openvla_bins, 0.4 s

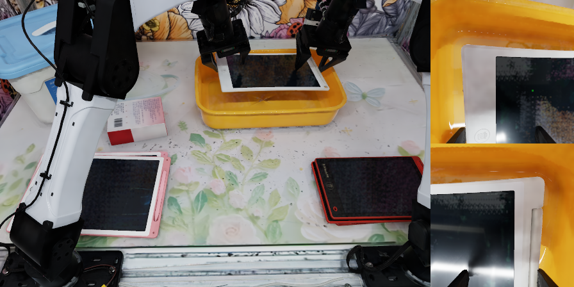R 230 -189 764, -19 53 82, 98 6 18, 60. L 32 -190 740, 23 42 88, 96 -25 -13, 61. Camera 547, -1 -67 -75

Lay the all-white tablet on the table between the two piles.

129 117 116 127 124 132 164 128 118 117 128 129 127 166
